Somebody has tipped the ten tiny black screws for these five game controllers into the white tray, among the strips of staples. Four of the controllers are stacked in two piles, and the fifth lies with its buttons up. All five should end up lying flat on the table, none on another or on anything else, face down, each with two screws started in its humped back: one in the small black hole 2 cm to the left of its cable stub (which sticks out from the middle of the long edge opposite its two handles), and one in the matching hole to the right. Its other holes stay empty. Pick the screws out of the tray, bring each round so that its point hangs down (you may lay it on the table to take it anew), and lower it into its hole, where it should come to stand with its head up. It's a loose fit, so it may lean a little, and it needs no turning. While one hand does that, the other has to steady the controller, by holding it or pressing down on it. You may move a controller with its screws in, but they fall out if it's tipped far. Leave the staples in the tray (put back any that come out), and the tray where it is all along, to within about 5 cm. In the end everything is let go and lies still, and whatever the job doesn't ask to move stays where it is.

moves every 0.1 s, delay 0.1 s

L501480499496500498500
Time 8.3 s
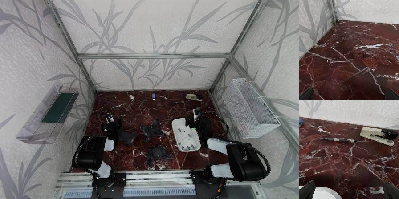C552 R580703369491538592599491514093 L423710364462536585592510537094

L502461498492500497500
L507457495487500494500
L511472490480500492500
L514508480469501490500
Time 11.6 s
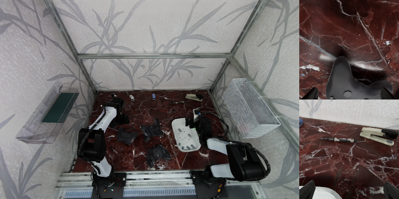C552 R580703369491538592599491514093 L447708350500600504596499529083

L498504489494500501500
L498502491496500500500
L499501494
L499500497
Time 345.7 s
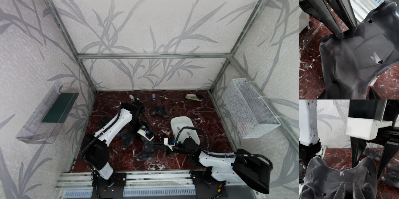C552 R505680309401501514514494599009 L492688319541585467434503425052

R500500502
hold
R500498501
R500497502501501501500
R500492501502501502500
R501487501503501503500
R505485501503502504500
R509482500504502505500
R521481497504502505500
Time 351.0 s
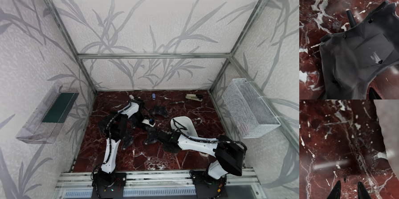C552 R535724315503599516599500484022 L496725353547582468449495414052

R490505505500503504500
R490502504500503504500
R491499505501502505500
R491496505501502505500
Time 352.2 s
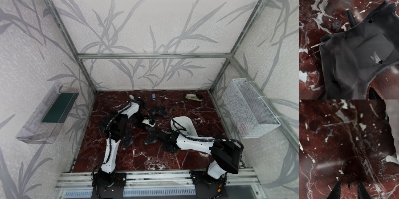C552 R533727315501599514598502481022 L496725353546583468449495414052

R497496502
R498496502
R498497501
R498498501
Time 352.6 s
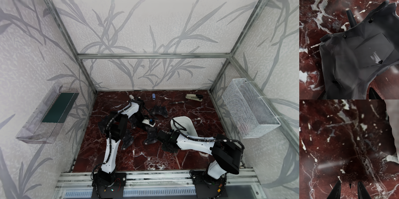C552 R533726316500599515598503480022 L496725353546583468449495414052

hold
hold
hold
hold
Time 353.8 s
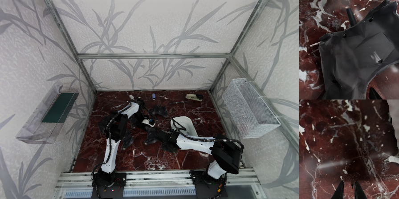C552 R532726316500599515598503481013 L494726353544584469449495414062

R502507497499497497500 L505499499498499496500
R502507496499498497500 L507497499498499495500
R503507496499498497500 L507497499499499495500
R503507497499498497500 L507497499499499495500
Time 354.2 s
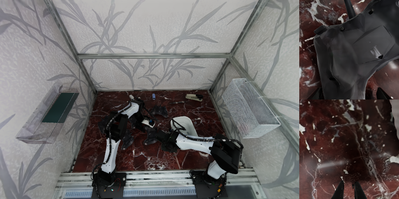C552 R532726316500599515598503482013 L494727353542585469449494414072

R504505498499499497500 L506497499499499496500
R503503499 L505484499498499497500
R502501500 L503472499
R502503500 L501460500
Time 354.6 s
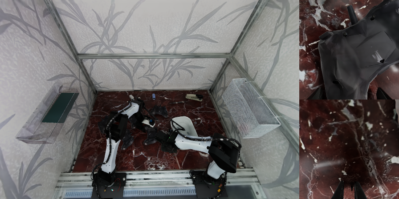C552 R532728315502599514599501483013 L495726353545584469449495414072

R501505500499500498500 L500453499
R501504500 L501447501500493500500
R501503500 L501444503500486501500
R501502500 L503456509500479502500
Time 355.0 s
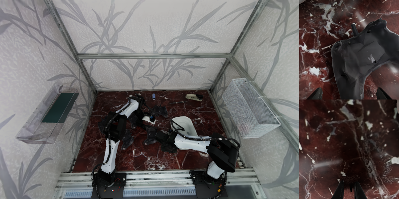C552 R533728315503599513599499484013 L496715355547583470452496412072

R501502501 L506468516500475502500
R501502501 L508482522500473502500
R501502501 L510490528501472502500
R501502501 L510492531502472502500
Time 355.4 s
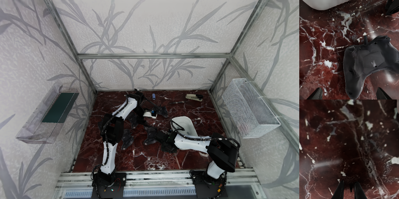C552 R533728315503599513599499484013 L497707358550584480473493404072

R501502500 L510492532503472502500
R501502500 L510492533504472503505
R501502500 L509492533505471503505
R501502500 L509492534506471504500
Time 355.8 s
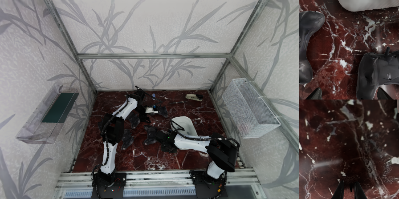C552 R533728315503599513599499484013 L500707366553584491500490400075

R501502500 L508491536507471504500
R501502500 L508490538508470504500
R501502500 L508490540508470504500
L508490540508470504500
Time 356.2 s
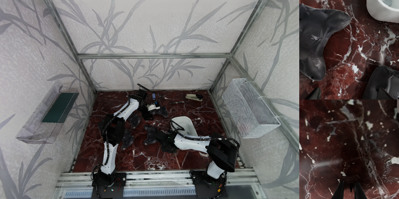C552 R533728315503599513599499484013 L503708372550586504526489404076

R501502500 L508490541508470504500
R501502500 L506490536509477503500
L505494535508478503500
R501502500 L503500532507479504500
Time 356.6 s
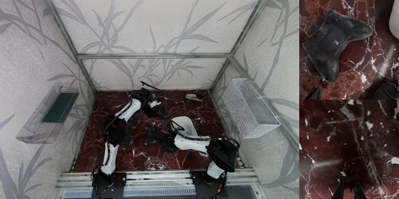C552 R533728315503599513599499484013 L505706378546587517548492413076

R501502500 L504501532507480504500
R501502500 L504501528507485503500
L502502524507487503500
L501504522507487503500
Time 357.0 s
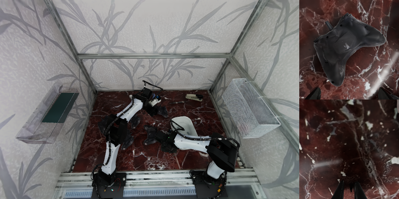C552 R533728315503599513599499484013 L506707382541588523560493421076

L501506522507487503500
L502509521507487503500
L501512519506487503500
L500512517506489504500
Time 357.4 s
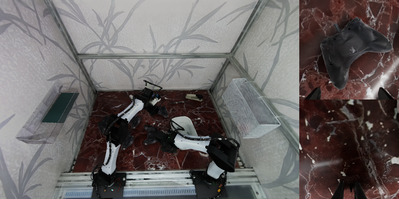C552 R533728315503599513599499484013 L507707384538588528568494427076

L499510515506492504500
L499507515506494503500
R501502500 L499505514506496503500
R501502500 L499505514506497503500
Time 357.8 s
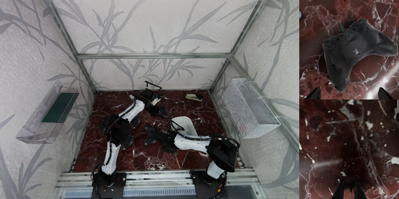C552 R533728315503599513599499484013 L507709385535589530572495431076

R501502500 L499505513506497503500
L499504511505498502500
R501502500 L500502507503498502500
L500500504
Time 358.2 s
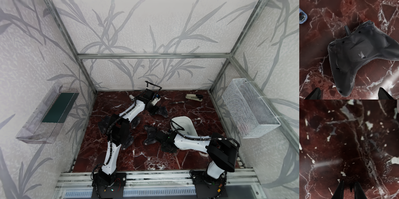C552 R533728315503599513599499484013 L507710388533588534574499432076

hold
L501498501
L501497501
R501502500 L501497501
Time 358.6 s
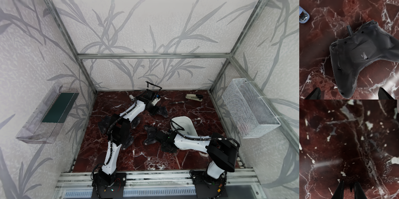C552 R533728315503599513599499484013 L506711388531588535574500433076

L501497501
L501497501
L501497501
L501498501
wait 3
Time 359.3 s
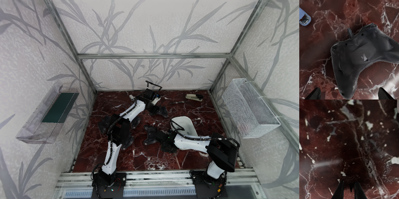C552 R533728315503599513599499484013 L507710389531588536574501433076

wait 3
R501497500501500502500 L499515501500501499500
R500492500502500503500 L499526504501502499500
R500491499503500503500 L499529504
R501492500503500503500 L499533502
R502492502502500503500 L499527503
R502492502502500502500 L500522503502502499500
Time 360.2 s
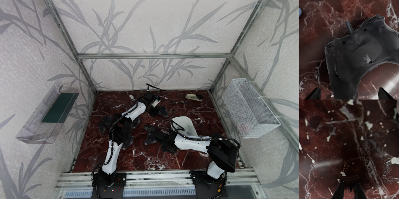C552 R533728315503599513599499484013 L507718389532588534574500433076

R502492502 L499519504503502499500
R502492503 L499517502502502499500
R503493504 L498515502
R503493504 L498513502
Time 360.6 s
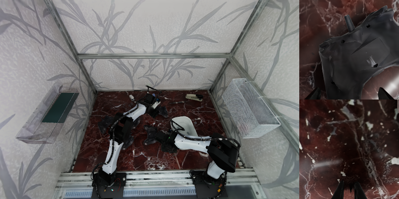C552 R533728315503599513599499485013 L508723389532588535574500432076

R503493504 L497509501501501500494
R502493503 L496508500501501500494
R501493502 L496507499
R501493502 L496506499
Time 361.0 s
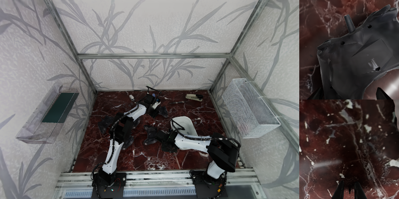C552 R533728316503599513599499485013 L508724390533587536573500432071

R501493502 L496505499
R501493502 L496504500
R500496502501501501500 L496503500
R499502501500500499500 L497501501
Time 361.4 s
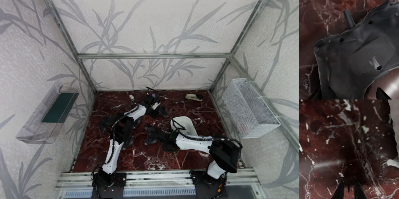C552 R534727316502599514599501484013 L508726389533587536573500432071

R500504500 L499499501
R500504500
R500504500 L501498500500501500460
R499504500 L501498500500501500460
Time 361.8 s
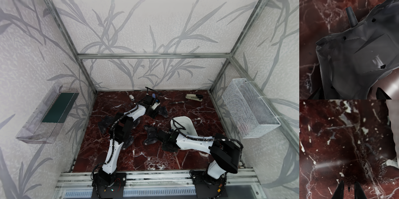C552 R534727316502599515599501484013 L507726390533587536573501432062

R499504499 L500499500500500500460
R499504500 L501499500500500500460
R499502500 L501499500500500500460
R498502501499500500500 L500498500
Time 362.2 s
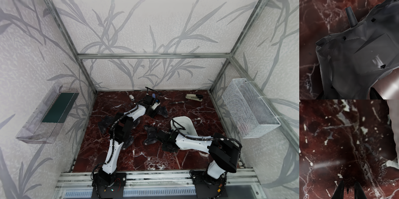C552 R534728316503599514599499484013 L507726390533587536573501431054

R497503501499500499500
R497503501
R498502500
R499502500
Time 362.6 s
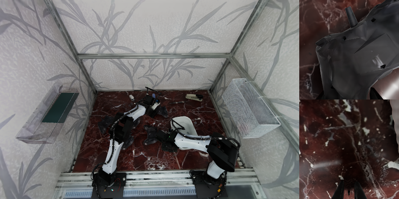C552 R534728316504599513599498484013 L507726390533587536573501431054

R499502499
R499502499
R499502500
R500502500
R500502500
R499502500
R500502500
hold
R500502500
R499502500
R499496499501500503500
R499491499502500504500
R499492497502500504500
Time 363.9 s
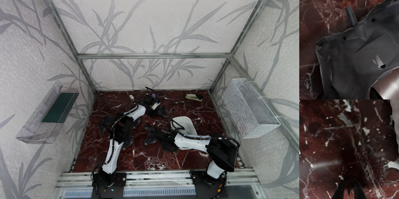C552 R534728316504599513599498484013 L507726389533587536573501431054

R499493495502500504500
R499493496501501503500
R499493496
R500496496
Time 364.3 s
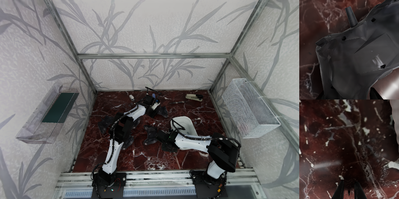C552 R533728316503599514599499484013 L507726389533587536573501431054

R500498496499500500500
R501498496
R501498496
R501498496
R501498496
R501500496
R501502496498500498500
R501502496
R501502496
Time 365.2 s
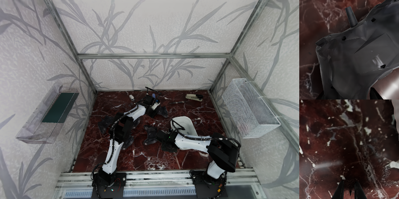C552 R533728316503599514599499484013 L507726389533587536573501431054

R501502496
R501502496
R501502496
R501502496
R501502496
R501502496
R501502496
R501502496
R501502496
R501502496
R501502496
R501496497500500502500
R501491499501500504500
R501491499501500504512
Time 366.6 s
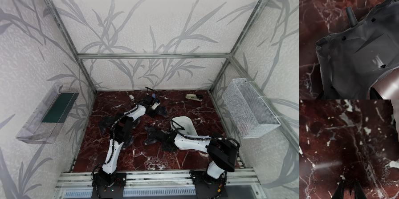C552 R533728316504599514599499483013 L507726389533588535573501431054

R501491499501500503512
R500491499501500503507
R499491499501500503500
R499491499501500503500
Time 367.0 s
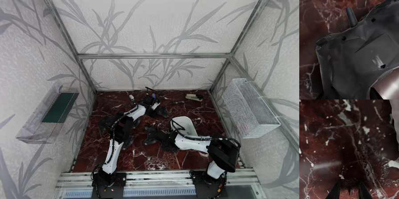C552 R533728316503599515599499483024 L507726389533588535573501431054

R499491500501500503500
R499492499
R500495499
R501498499
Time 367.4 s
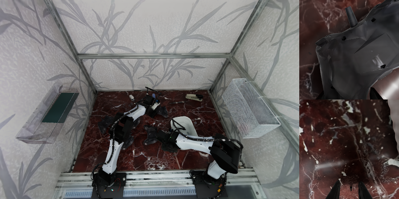C552 R533726316501599516599502484024 L507726389533588535573501431054

R502500499
R502501499
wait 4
R500501500499500500495
R500503498499500499495
R500505497499500498490
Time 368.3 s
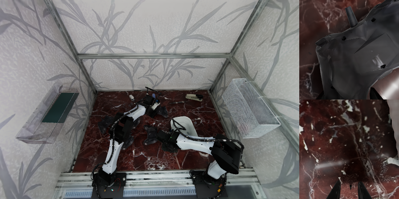C552 R533726316500599515599502484021 L507726389533588535573501431054

R501506496498500498493
R501506497
R501506497
R501506497
